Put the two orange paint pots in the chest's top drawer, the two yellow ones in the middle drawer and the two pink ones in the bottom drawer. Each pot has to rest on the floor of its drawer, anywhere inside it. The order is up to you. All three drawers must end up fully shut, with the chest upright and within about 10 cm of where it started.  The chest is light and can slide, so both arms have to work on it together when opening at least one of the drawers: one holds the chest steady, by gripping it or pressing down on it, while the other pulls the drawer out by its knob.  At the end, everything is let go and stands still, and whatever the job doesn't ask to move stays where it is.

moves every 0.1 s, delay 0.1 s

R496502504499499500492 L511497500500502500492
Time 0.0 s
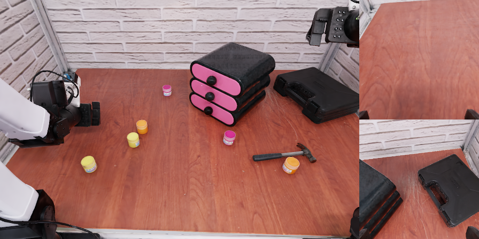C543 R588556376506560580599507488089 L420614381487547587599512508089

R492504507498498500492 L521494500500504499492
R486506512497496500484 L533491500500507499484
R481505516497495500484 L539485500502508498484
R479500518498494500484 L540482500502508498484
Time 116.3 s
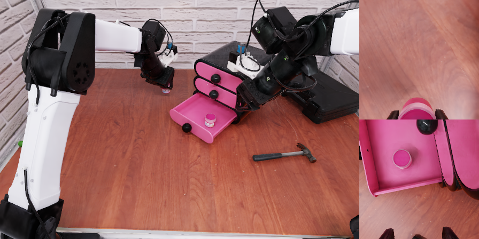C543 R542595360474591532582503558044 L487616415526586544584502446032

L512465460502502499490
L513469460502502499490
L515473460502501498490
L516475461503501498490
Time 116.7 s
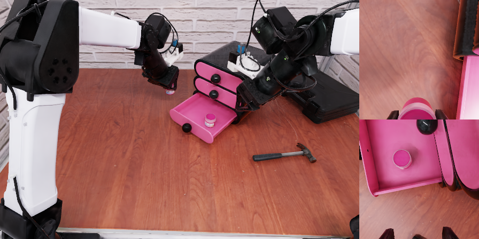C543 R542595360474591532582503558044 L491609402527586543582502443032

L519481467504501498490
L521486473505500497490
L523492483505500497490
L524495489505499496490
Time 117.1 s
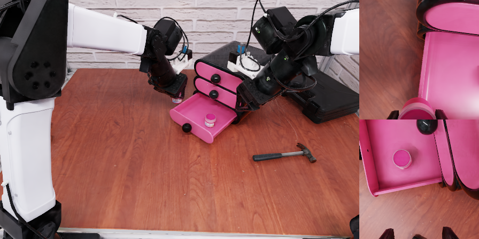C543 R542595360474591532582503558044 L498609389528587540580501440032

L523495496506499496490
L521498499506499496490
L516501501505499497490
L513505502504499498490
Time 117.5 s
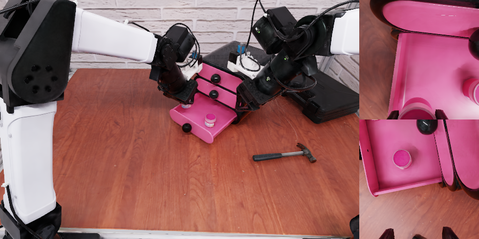C543 R542595360474591532582503558044 L505610385530586542580502440032

L509509503502499498490
L507511502
L505511502
L506510501
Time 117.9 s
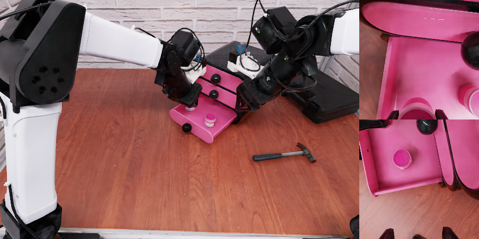C543 R542595360474591532582503558044 L507613385530585542580502440032

L506509502
L505510502
L503506502
L502506502
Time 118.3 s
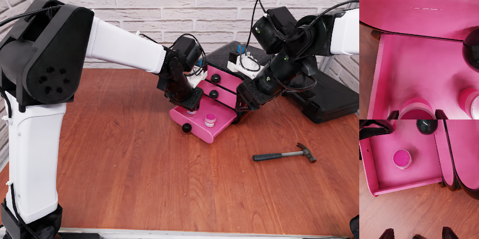C543 R542595360474591532582503558044 L509617385530586542580501440032

L503506502
L503506502
L502508502
L502508501
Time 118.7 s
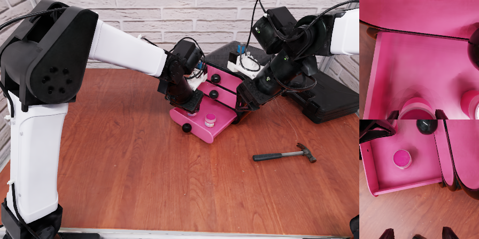C543 R542595360474591532582503558044 L509619385530585542580501440032

L502507502
L502504502
L502502502
L501500502
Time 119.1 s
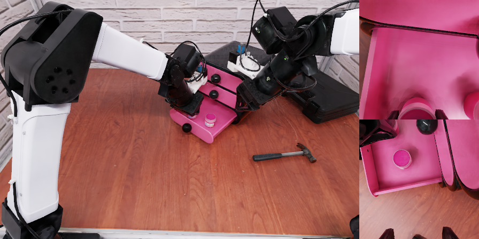C543 R542595360474591532582503558044 L509621385530585542580501440032

hold
hold
hold
hold
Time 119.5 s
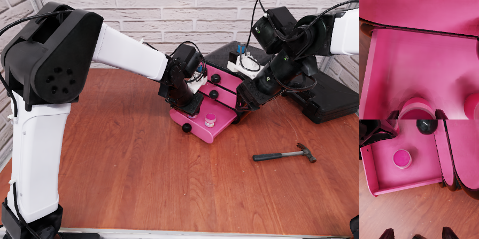C543 R542595360474591532582503558044 L509621385531585543580501440032

hold
L501498501
L501498500
hold
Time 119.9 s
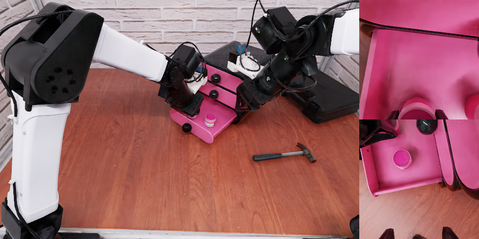C543 R542595360474591532582503558044 L509621386531585544580501440032

hold
hold
L500499500501500500522
L500499500501500500522
L500498500500500500515
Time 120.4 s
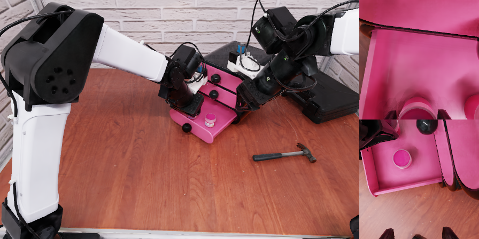C543 R542595360474591532582503558044 L509621385531584544580502440044

L500498500
L500498500
L500498500
L498487497502500498500
L497476493504499495500
L494464486507499491500
L494453483510499487500
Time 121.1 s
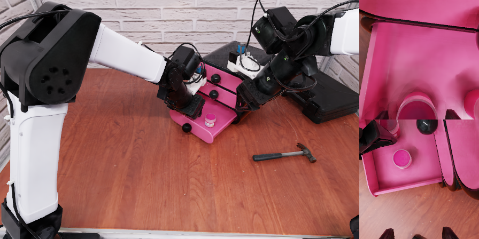C543 R542595360474591532582503558044 L508620383531584544581501441052

L495452481511499484500
L497455479511499482500
L498469479510500483500
L498479479509500484500
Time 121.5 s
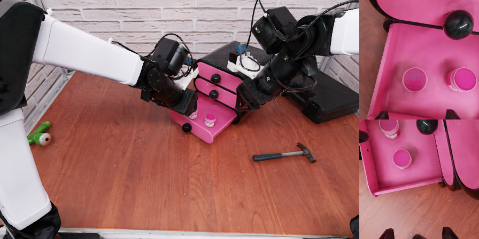C543 R542595360474591532582503558044 L504608376540575552582497443052

L499489481508501484500
L499495481508501484500
L499502481510501481500
L499508481511501479500
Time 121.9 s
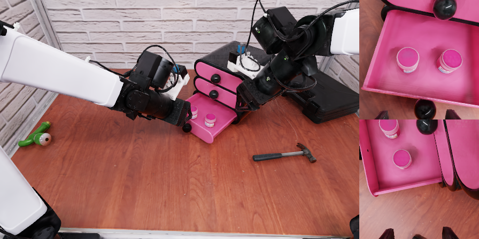C543 R542595360474591532582503558044 L500610367547568556582490443052

L501512485512502477500
L505510492513502476500
L510503504513502478500
L512501510512502480500
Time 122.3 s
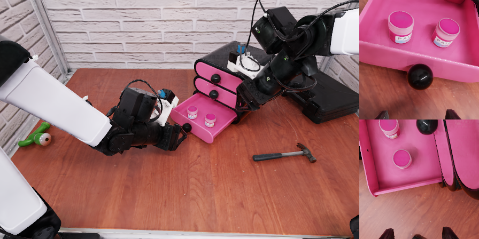C543 R542595360474591532582503558044 L498621359557559558579480442052

L515496519512501481500
L516497523511501482500
L518496525509501486500
L520493527508501489500
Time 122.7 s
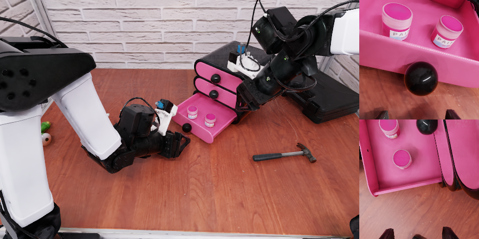C543 R542595360474591532582503558044 L502627362564547560576473440052

L521494527505501493500
L521495527503501495500
L525495529502501497500
L528497532
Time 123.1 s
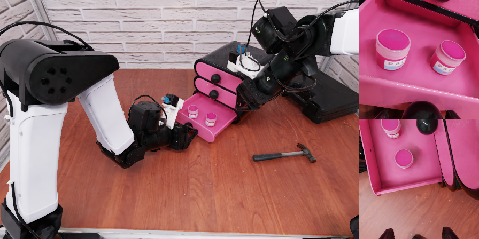C543 R542595360474591532582503558044 L508626370567540563574471439052

L530499534
L530503533
L527506528
L524507524
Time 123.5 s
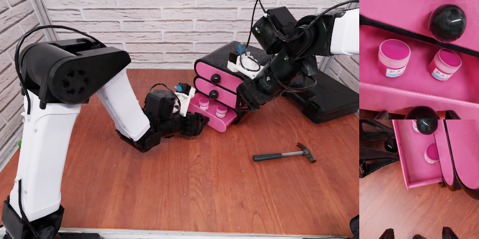C543 R542595360474591532582503558044 L518623381569537563573471438052

L515508515
L510508510
L507508507
L508506508
